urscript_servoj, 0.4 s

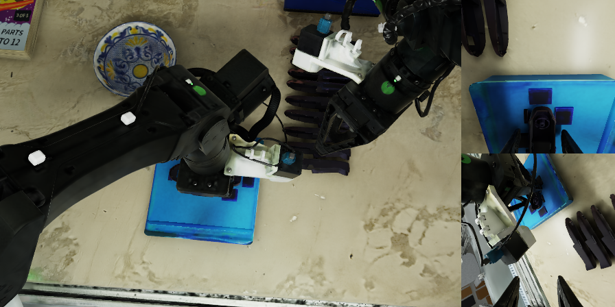R joints 22 106 85 -77 -40 -28, 255 -90 138, -34 56 -75, 59 -50 -64, 39. L joints -45 106 72 -53 2 52, 239 57 42, -1 -7 -100, -99 13 0, 40. Camera 3 2 860, 31 4 -95, 1 -100 -4
servoj([0.3807, 1.8483, 1.4828, -1.3438, -0.6924, -0.4802]) # right
rq_move(148) # right
servoj([-0.7785, 1.8529, 1.2596, -0.9246, 0.0422, 0.9159]) # left
rq_move(145) # left

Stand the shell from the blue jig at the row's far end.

rq_move(150) # right
servoj([-0.7788, 1.8510, 1.2478, -0.9098, 0.0415, 0.9124]) # left
rq_move(143) # left
